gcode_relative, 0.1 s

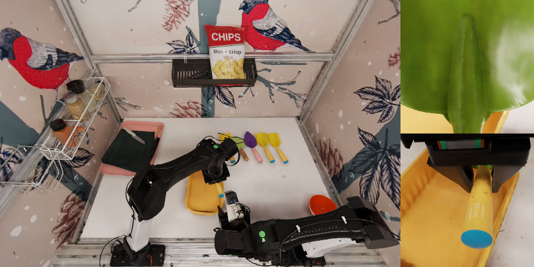R 131 -30 158, 82 27 -50, 31 -95 0, 45. L 257 -5 114, 6 -11 -99, 23 -97 12, 20. Camera -130 61 874, 65 0 -76, 0 -100 -1

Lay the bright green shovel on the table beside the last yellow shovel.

T1 G91 G1 X0.0 Y0.0 Z-0.6 A0.0 B0.2 C-0.1 S46.5
T2 G91 G1 X-0.2 Y0.3 Z0.2 A0.0 B0.0 C0.0 S0.0
